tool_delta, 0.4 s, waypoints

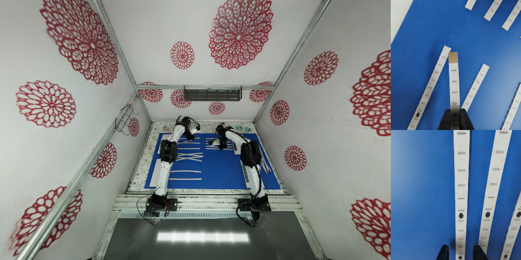R 228 856 522, 0 100 0, 4 0 100, 23. L -25 828 605, 43 90 13, 42 -6 -91, 8. Camera 881, 0 76 65, 100 0 0

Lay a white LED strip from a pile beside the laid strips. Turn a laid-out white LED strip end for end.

R488499464499500501501 L479501442530483397496
